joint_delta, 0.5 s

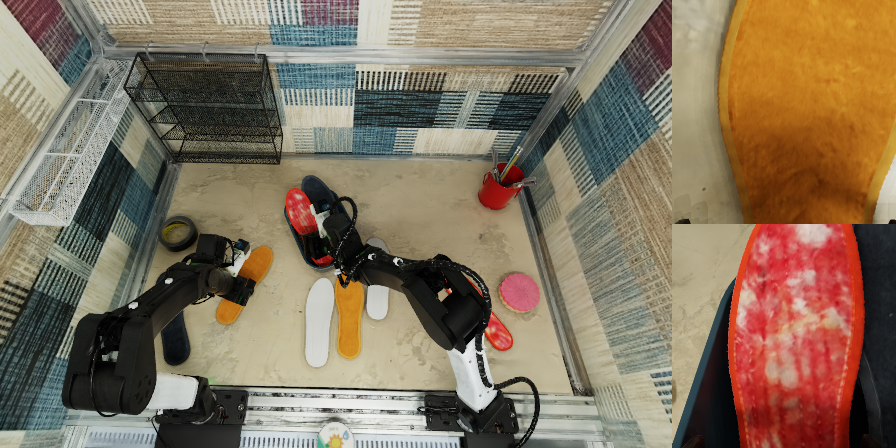R joints 41 124 74 17 -3 16, 430 75 61, 60 58 -55, 53 -81 -27, 69. L joints -4 87 41 -28 4 17, 287 275 23, 26 -9 -96, -36 -93 -1, 87. Camera -19 -8 910, 49 2 -87, 2 -100 -1

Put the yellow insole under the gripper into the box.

R500500500506500500501 L494515486507502504501
